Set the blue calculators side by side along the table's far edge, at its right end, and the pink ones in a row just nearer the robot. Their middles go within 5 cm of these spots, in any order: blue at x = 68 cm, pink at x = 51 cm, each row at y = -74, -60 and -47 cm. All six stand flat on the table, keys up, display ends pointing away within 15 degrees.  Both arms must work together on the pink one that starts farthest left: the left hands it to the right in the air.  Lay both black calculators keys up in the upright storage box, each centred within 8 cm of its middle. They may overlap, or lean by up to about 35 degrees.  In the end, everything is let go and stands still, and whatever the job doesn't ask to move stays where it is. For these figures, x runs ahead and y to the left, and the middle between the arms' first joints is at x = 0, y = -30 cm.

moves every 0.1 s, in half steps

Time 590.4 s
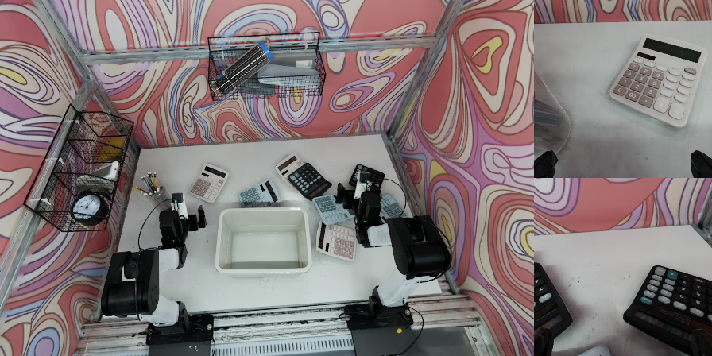C557 R576724394501532595600504497096 L423728374494543590600502505095

R502494502497510512460
R506488502492518526460
R508482506490526537468
R507470510491532542488
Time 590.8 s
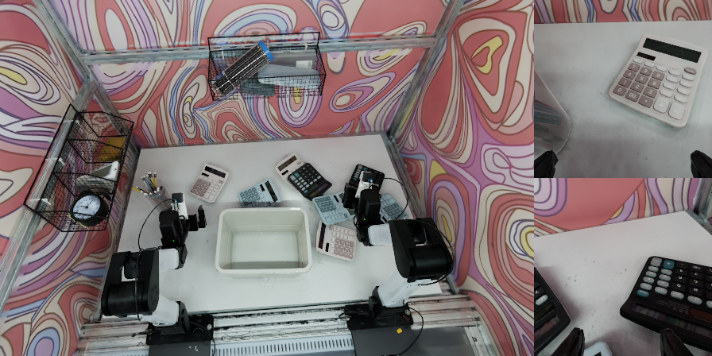C557 R577724394505537593598514489048 L423728374494543590600502505095

R503470512491534544494
R504482506487536545500
R506490502483536545500
R506490502483538545500
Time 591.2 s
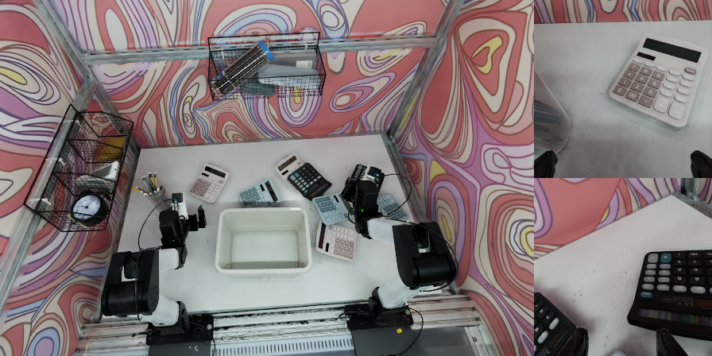C557 R577722396511544589590533473045 L423728374494543590600502505095

R506490500483538545500
R504490498483538545500
R504490496483540543500
R502488496483540543500
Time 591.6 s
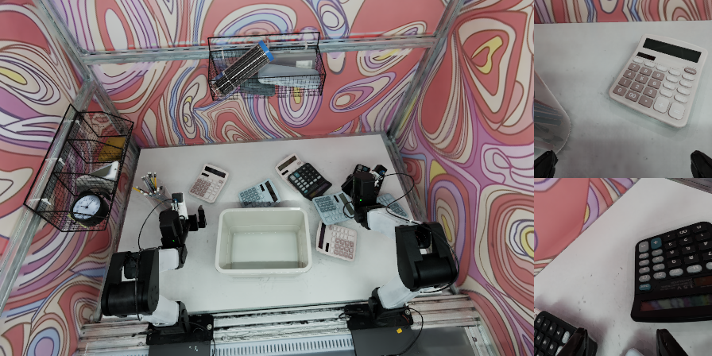C557 R578721397515555582575548455045 L423728374494543590600502505095

R502488494485540541500
R504492492484542539500
R505496490484542539500
R503498490482544537500
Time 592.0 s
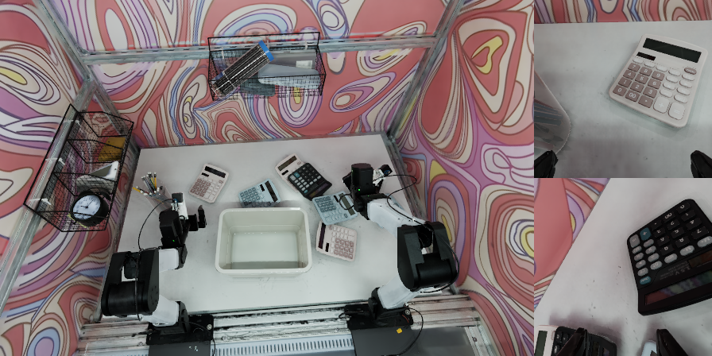C557 R578719398517563576554558439045 L423728374494543590600502505095

R503504488482544537500
R505512486480544535500
R507518484480546533500
R507516484480546533500
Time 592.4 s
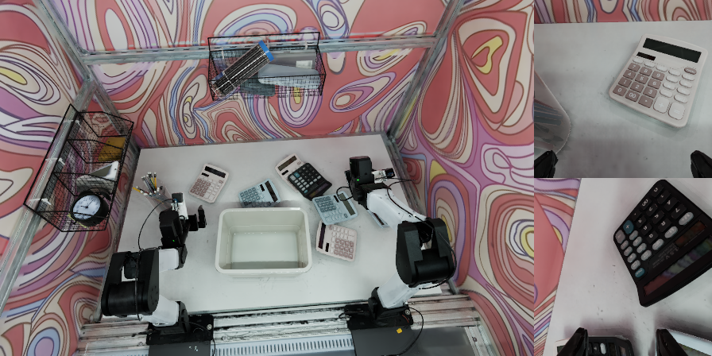C557 R578719398519572567530561427045 L423728374494543590600502505095

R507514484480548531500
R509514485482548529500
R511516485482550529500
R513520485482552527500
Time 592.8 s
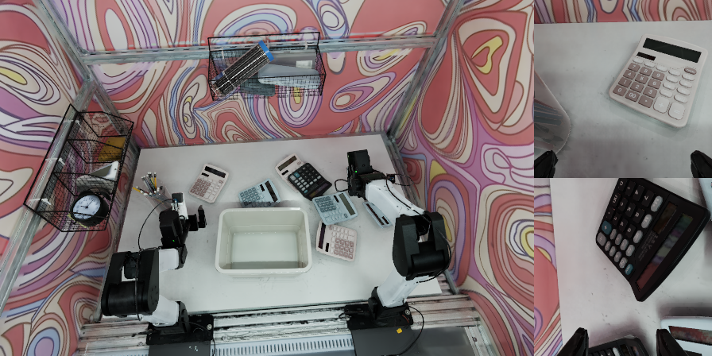C557 R578720397520579558503559419045 L423728374494543590600502505095

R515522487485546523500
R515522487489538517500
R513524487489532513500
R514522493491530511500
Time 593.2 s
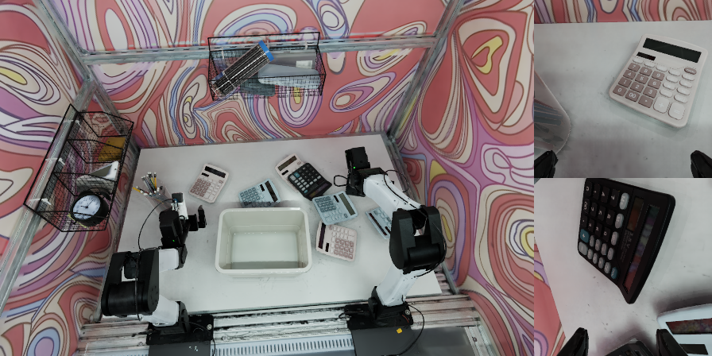C557 R578723396521583551485555418045 L423728374494543590600502505095

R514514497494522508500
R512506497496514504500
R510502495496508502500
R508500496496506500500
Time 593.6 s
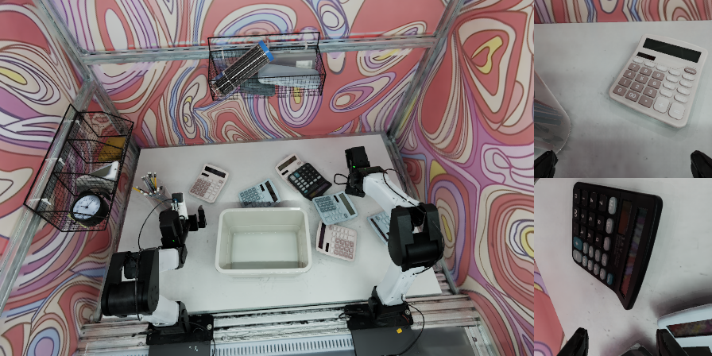C557 R579725397522585548476553418045 L423728374494543590600502505095

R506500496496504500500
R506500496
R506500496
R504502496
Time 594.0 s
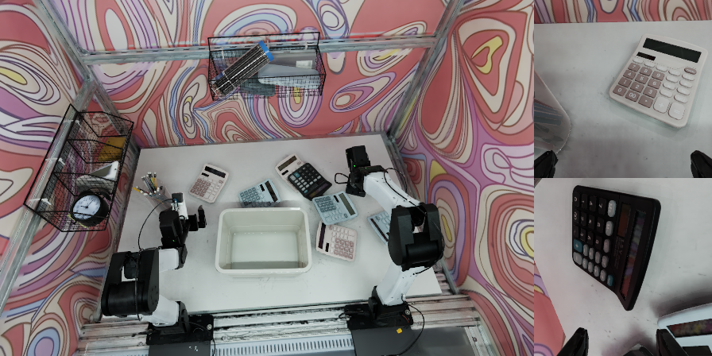C557 R579724396522585548475552418045 L423728374494543590600502505095

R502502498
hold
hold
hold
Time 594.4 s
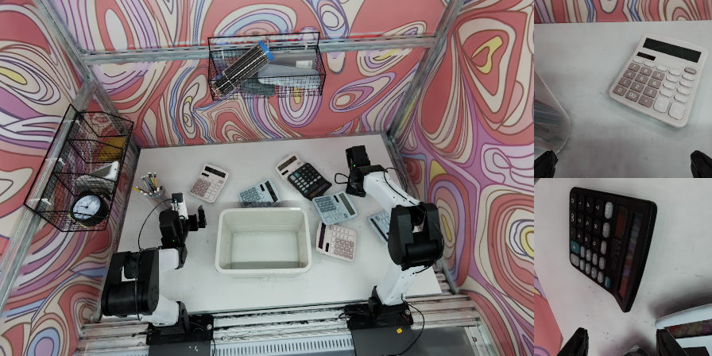C557 R580725396523586546475551418045 L423728374494543590600502505095

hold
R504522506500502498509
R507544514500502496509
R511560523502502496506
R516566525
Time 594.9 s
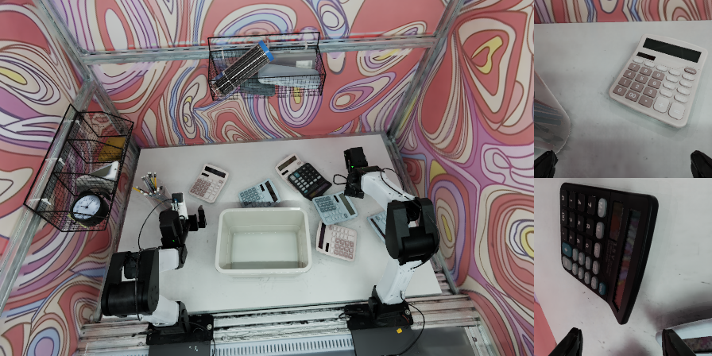C557 R580731398523586545475550417053 L423728374494543590600502505095

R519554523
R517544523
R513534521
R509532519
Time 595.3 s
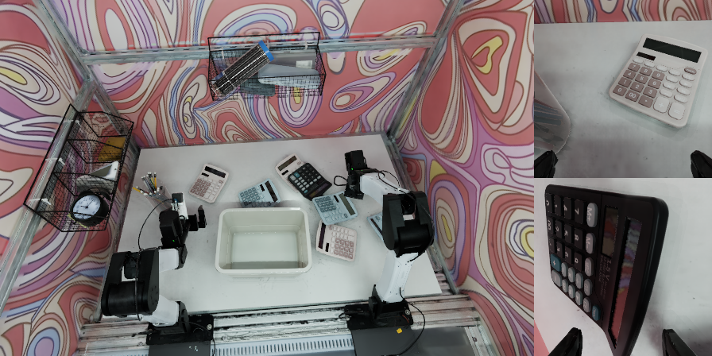C557 R583737401524586546473551418054 L423728374494543590600502505095

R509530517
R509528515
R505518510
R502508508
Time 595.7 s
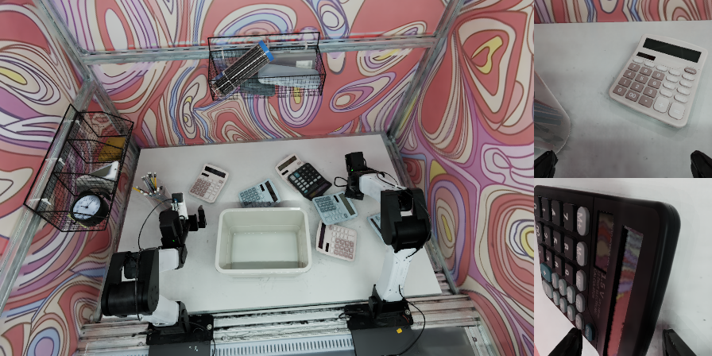C557 R584741403525586545473551418054 L423728374494543590600502505095

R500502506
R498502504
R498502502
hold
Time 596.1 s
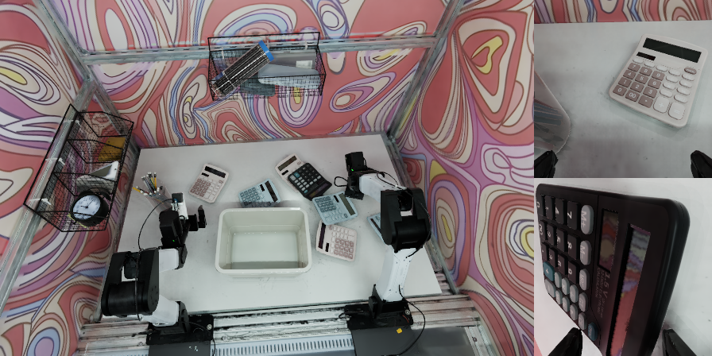C557 R584741404525585546474552419054 L423728374494543590600502505095

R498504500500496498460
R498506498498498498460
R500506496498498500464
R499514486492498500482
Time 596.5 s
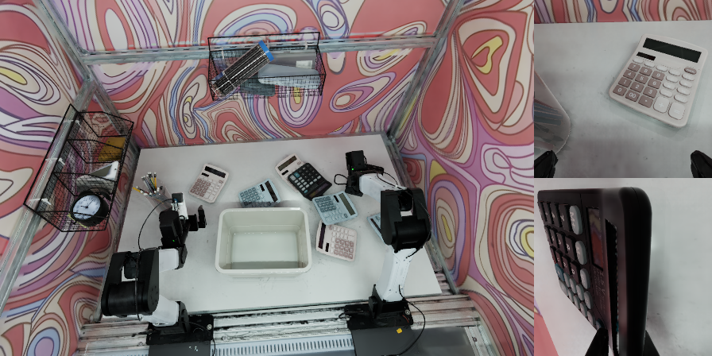C557 R584738407526581552475558422016 L423728374494543590600502505095

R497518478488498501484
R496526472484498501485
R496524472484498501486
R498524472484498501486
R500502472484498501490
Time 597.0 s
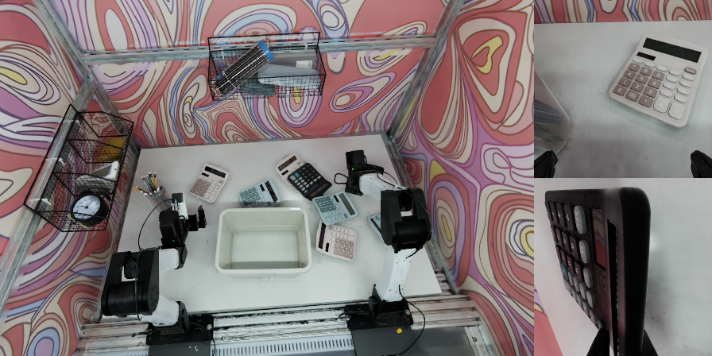C557 R584738408526581552475558423015 L423728374494543590600502505095

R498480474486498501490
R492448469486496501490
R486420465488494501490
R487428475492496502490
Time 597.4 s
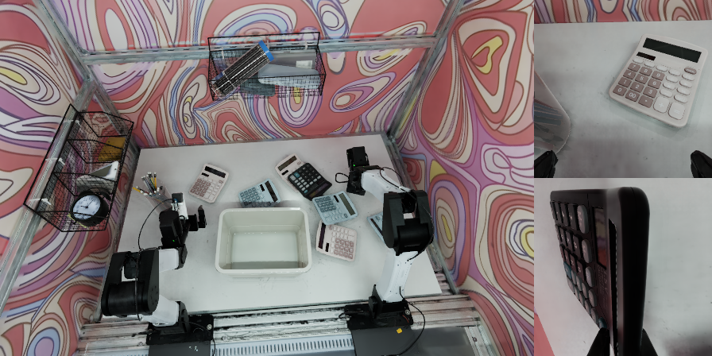C557 R584734403524586545476550417014 L423728374494543590600502505095

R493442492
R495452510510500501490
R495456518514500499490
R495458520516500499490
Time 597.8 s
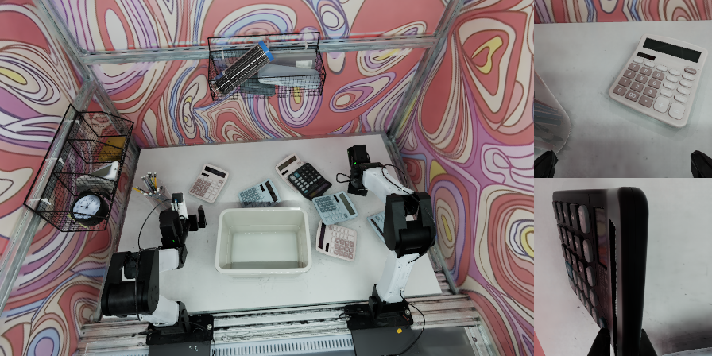C557 R583733399524589540477545414014 L423728374494543590600502505095

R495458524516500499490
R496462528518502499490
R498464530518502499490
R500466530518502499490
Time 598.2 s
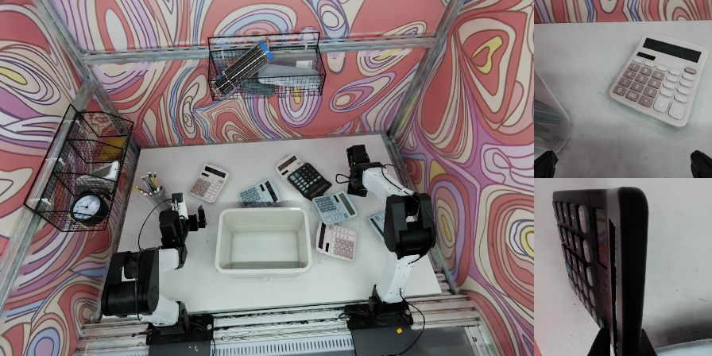C557 R583732398523589539478544413014 L423728374494543590600502505095

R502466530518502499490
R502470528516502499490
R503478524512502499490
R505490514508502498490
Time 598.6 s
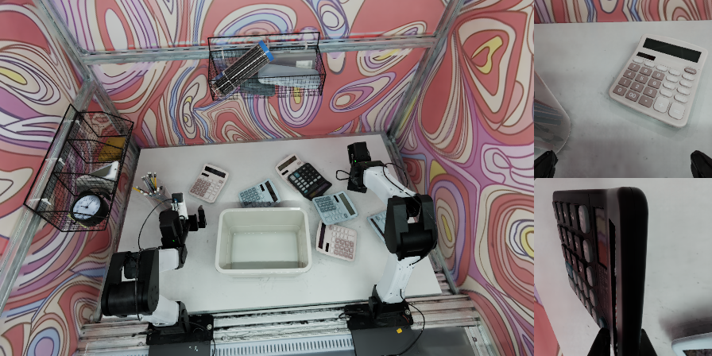C557 R582728402523586545477550416014 L423728374494543590600502505095

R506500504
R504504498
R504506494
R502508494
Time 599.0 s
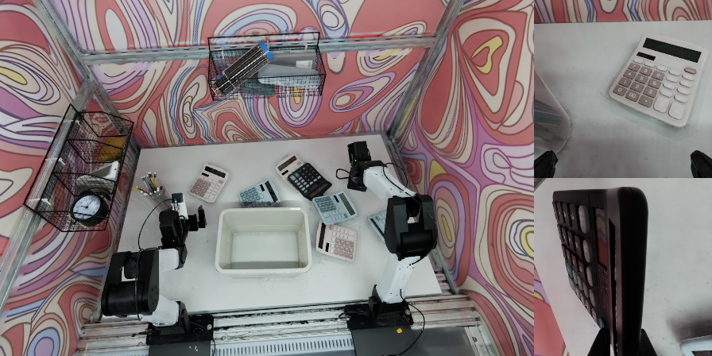C557 R583727403524585547477552418014 L423728374494543590600502505095

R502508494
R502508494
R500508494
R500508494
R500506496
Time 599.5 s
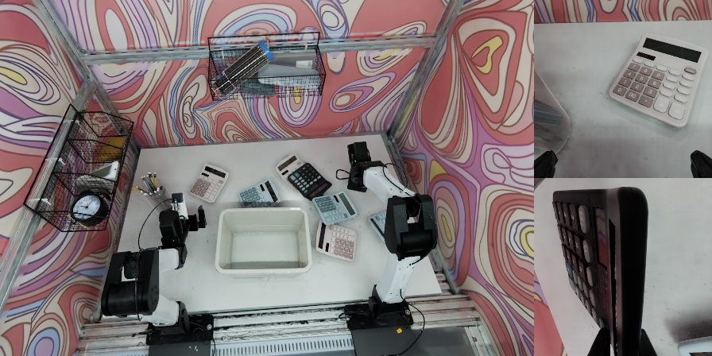C557 R583728403524585546477551417014 L423728374494543590600502505095

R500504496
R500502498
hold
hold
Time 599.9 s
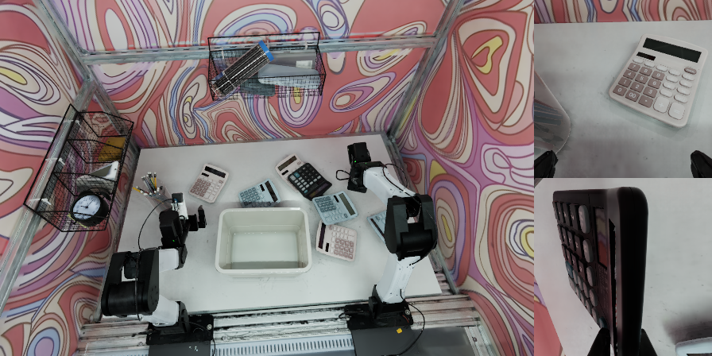C557 R583728402524586546477551417014 L423728374494543590600502505095

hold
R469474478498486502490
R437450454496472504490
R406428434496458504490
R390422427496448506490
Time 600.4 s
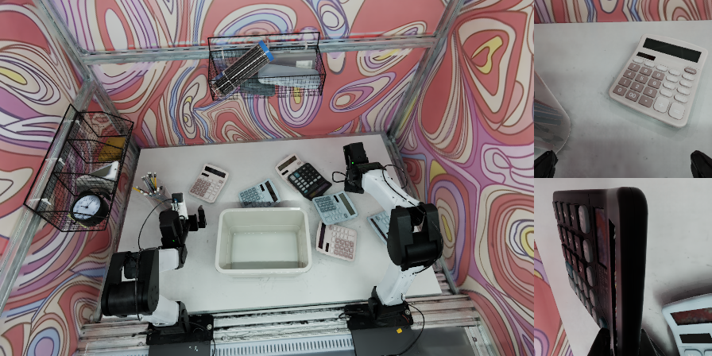C557 R574719397518584551486553416014 L423728374494543590600502505095

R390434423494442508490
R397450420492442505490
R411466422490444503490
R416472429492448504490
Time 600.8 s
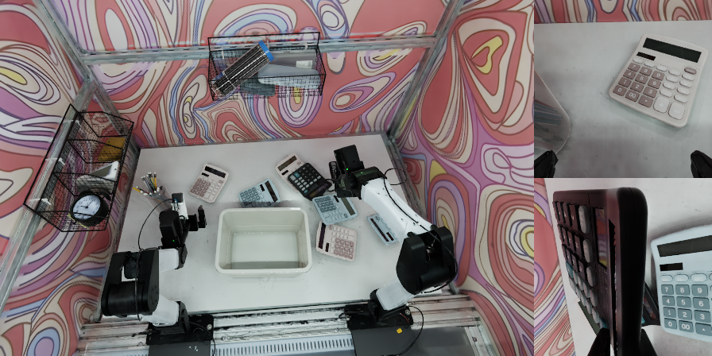C557 R559707386502583555507555417014 L423728374494543590600502505095

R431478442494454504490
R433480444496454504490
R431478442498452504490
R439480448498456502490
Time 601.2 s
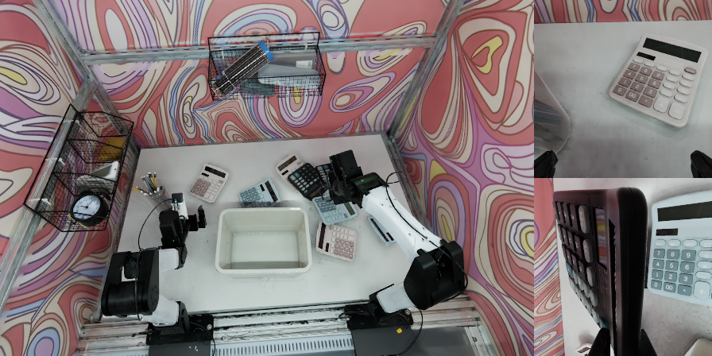C557 R550702378491583555522556420014 L423728374494543590600502505095

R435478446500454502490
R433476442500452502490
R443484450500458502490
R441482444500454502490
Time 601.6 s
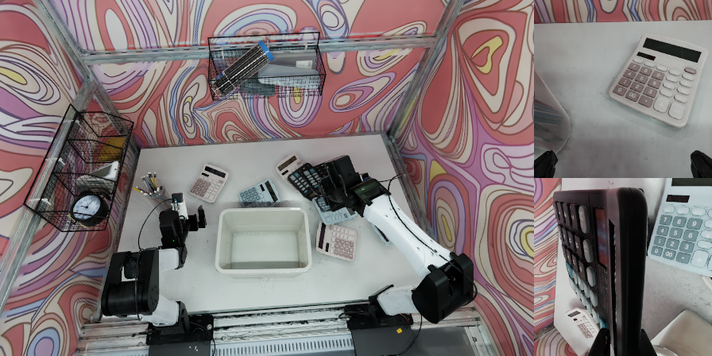C557 R542697371480581555536558427014 L423728374494543590600502505095

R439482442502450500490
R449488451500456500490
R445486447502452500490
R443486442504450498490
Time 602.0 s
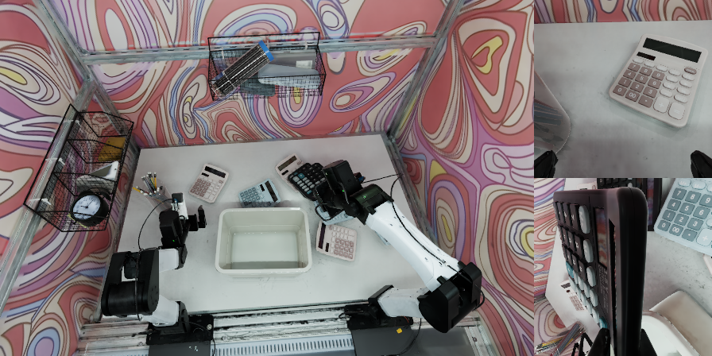C557 R535693364470580553550560437014 L423728374494543590600502505095

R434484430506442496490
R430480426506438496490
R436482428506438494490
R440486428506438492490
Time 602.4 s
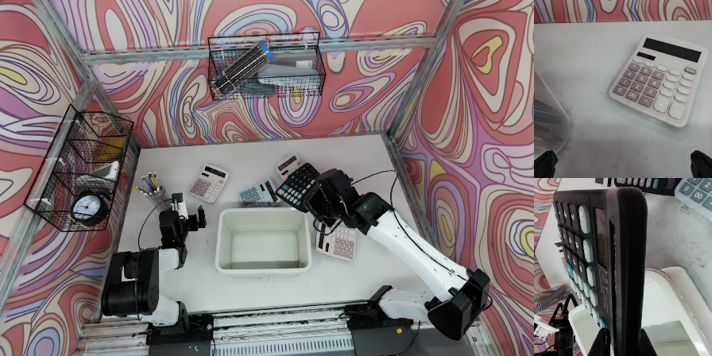C557 R526690353460579547566560456014 L423728374494543590600502505095

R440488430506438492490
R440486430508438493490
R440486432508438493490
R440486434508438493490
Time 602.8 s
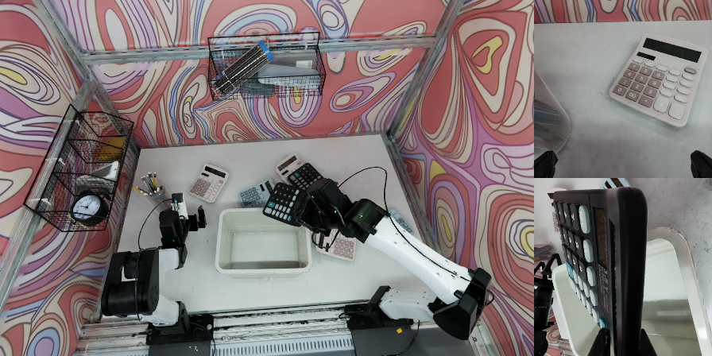C557 R519691343454580537579556477014 L423728374494543590600502505095

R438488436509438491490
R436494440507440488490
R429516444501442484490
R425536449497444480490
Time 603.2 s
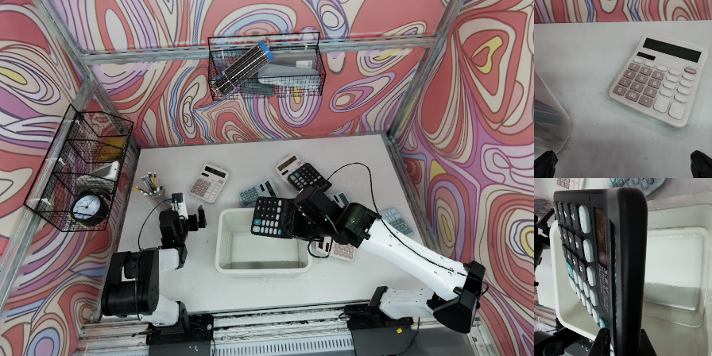C557 R511691334452583528587550502014 L423728374494543590600502505095

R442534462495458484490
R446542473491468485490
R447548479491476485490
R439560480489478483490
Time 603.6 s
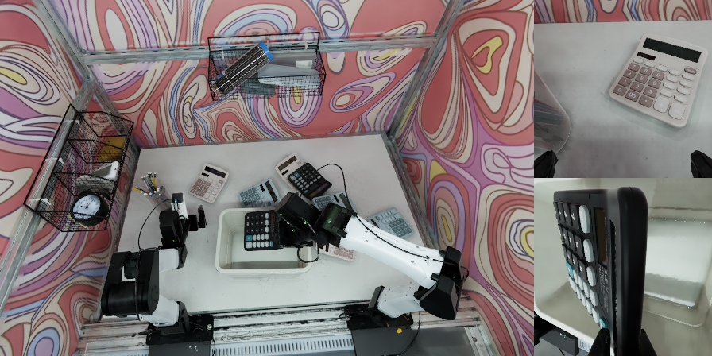C557 R504700330458589518591540512014 L423728374494543590600502505095

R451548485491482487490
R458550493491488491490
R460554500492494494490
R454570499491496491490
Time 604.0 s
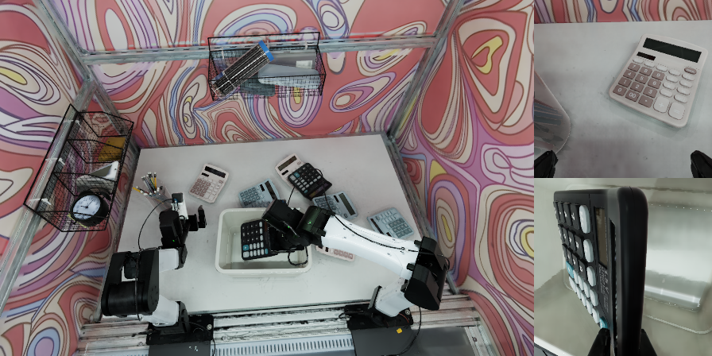C557 R500709329465593513593533514014 L423728374494543590600502505095

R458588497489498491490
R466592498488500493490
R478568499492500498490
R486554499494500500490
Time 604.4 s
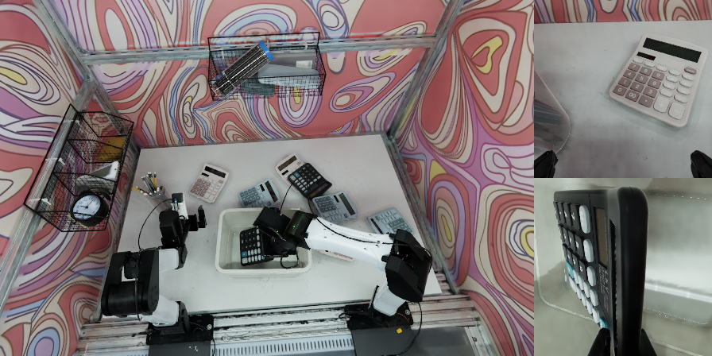C557 R498721329470595510595529513014 L423728374494543590600502505095

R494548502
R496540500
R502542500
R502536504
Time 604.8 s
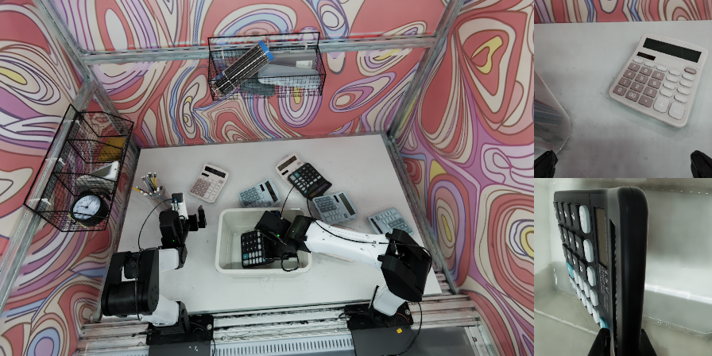C557 R499726329470595510595529513014 L423728374494543590600502505095

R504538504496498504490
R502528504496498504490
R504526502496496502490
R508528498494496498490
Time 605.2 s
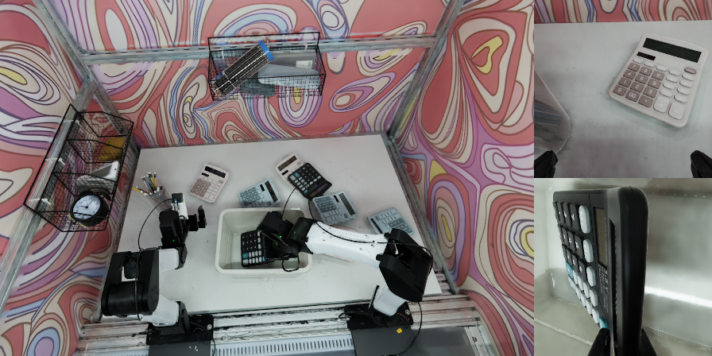C557 R498728330467594511594532513014 L423728374494543590600502505095

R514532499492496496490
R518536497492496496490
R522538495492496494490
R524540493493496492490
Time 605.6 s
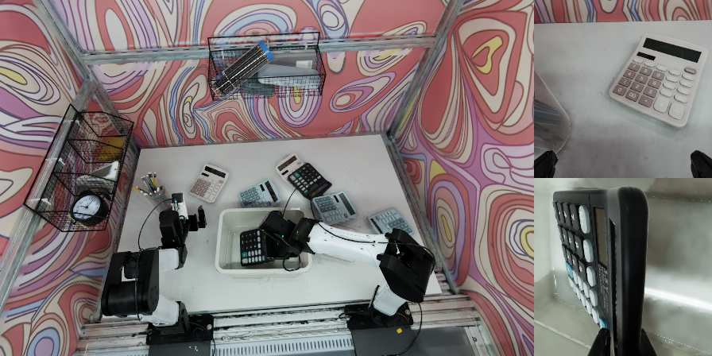C557 R498729331464593511593534514014 L423728374494543590600502505095

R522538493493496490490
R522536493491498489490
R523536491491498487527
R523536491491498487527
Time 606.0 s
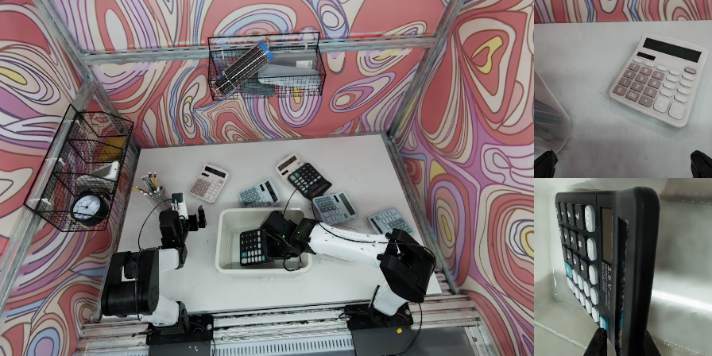C557 R499729331464593512593534514028 L423728374494543590600502505095

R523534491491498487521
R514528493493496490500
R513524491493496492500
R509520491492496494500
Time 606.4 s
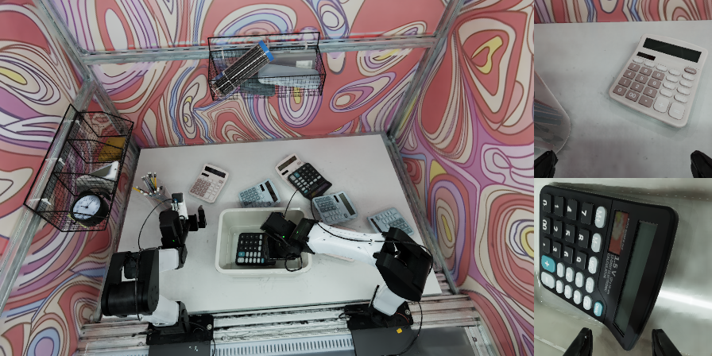C557 R501732331468594510594531514039 L423728374494543590600502505095

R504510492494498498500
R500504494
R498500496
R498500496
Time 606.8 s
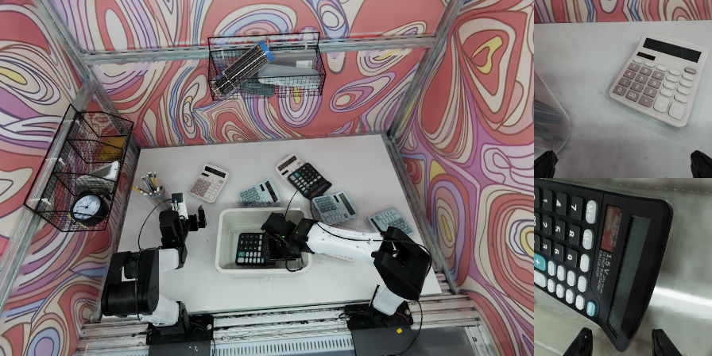C557 R502733330469595509594530514039 L423728374494543590600502505095

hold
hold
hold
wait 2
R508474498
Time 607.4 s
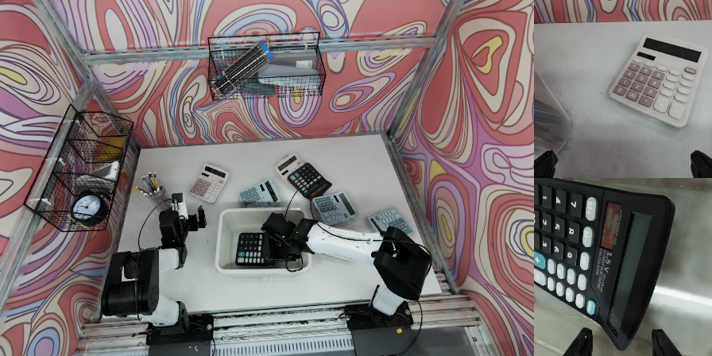C557 R502733330469595508594530514039 L423728374494543590600502505095

R516448497
R518408497510496503507
R510368503519490509507
R509356511533482512500
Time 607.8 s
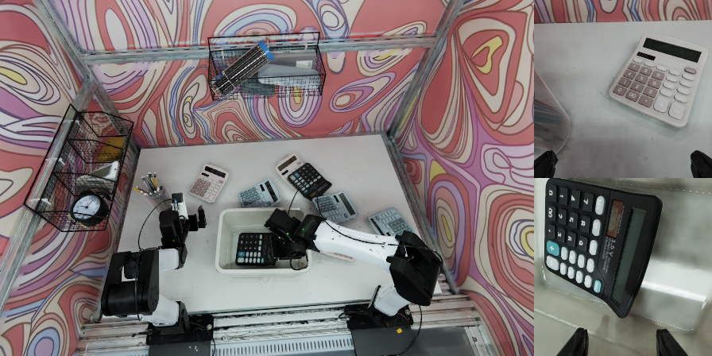C557 R504723329467594510594531517045 L423728374494543590600502505095

R519368515544478509500
R543396519548476499500
R555412521551474493500
R569426526553476489500
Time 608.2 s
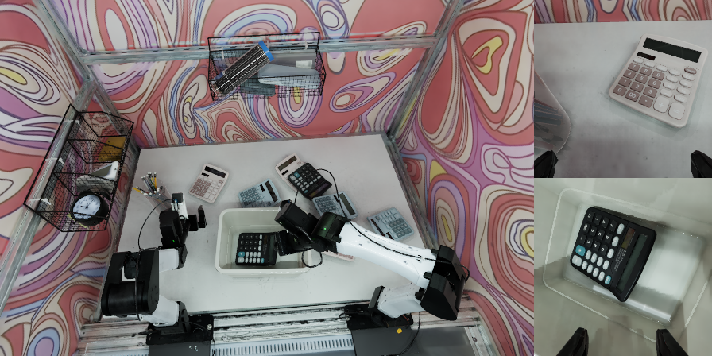C557 R509707331462589524590529534045 L423728374494543590600502505095

R582440529551480485500
R575462525541484484500
R581480527537488480500
R584490527535490478500
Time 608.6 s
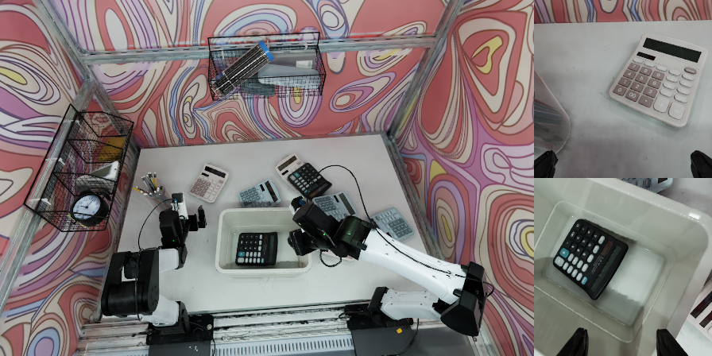C557 R519702333464586536588518545045 L423728374494543590600502505095

R588494527535492478500
R591494526535494478500
R591498526534494476500
R593504524532496474500
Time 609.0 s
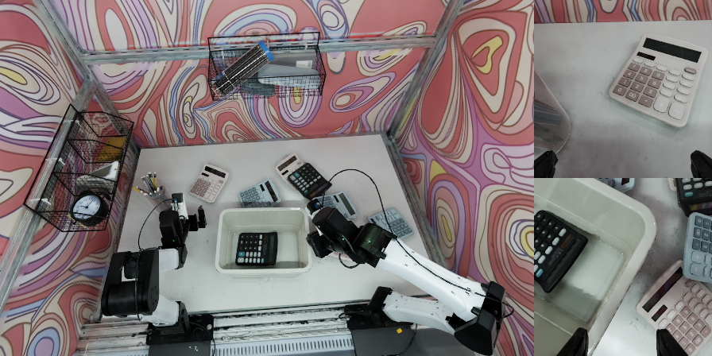C557 R535704336473584547587500549045 L423728374494543590600502505095

R567500520525496480500
R565504518523498477500
R569508518523500477500
R585518519526502474500
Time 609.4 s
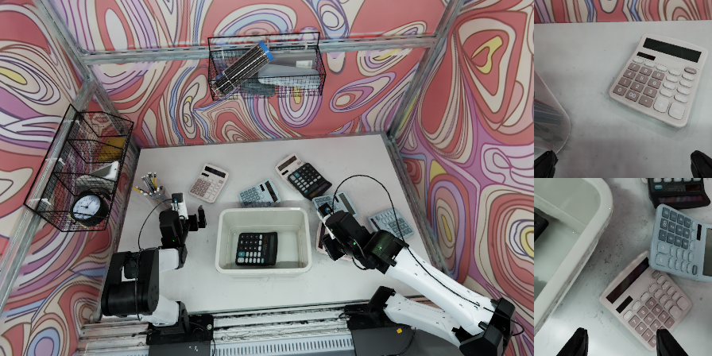C557 R546708337482583553586486550045 L423728374494543590600502505095

R563504518523502481500
R559504520523502479500
R561508522521504477500
R577520521522508473500
